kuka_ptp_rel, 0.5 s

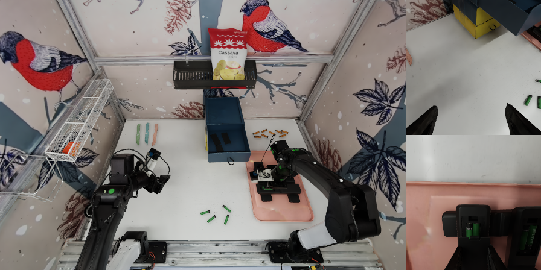R joints 10 86 58 -58 -7 -81, 255 -240 81, 3 15 -99, 100 0 3, 30. L joints 0 46 47 -46 27 24, 243 229 217, 62 -44 -65, -57 -82 0, 80. Camera -116 53 880, 64 1 -77, 0 -100 -1

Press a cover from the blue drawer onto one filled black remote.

R: PTP_REL {A1 0.83, A2 0.33, A3 -0.18, A4 0.65, A5 -0.30, A6 0.83}
R: GRIP(23.3)
L: GRIP(80.4)
